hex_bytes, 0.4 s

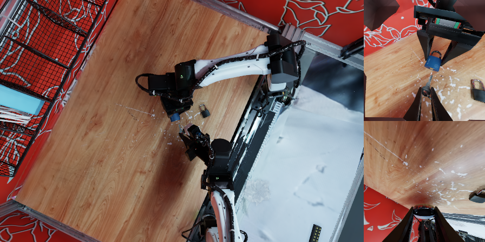R -27 776 90, -14 89 -44, 91 29 30, 37. L 9 769 12, -65 48 59, 74 24 62, 18. Camera 872, 0 100 8, 100 0 0

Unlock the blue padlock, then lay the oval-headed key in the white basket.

7B27FE81F800800800FFF7F4801808800800800FFF
